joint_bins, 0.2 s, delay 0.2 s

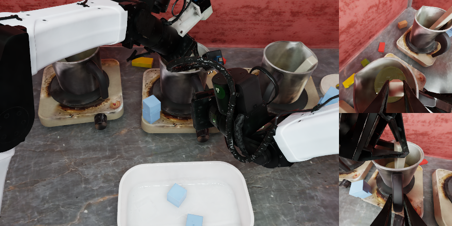R joints 40 101 46 29 18 10, 395 -50 121, 86 30 -42, 32 -95 0, 17. L joints -30 122 105 -27 16 16, 477 -27 173, 46 -58 -68, -80 -61 -2, 23. Camera -85 29 599, 67 -2 -74, 0 -100 2

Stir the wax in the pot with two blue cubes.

128 128 128 128 128 128 0 133 114 92 168 138 125 0
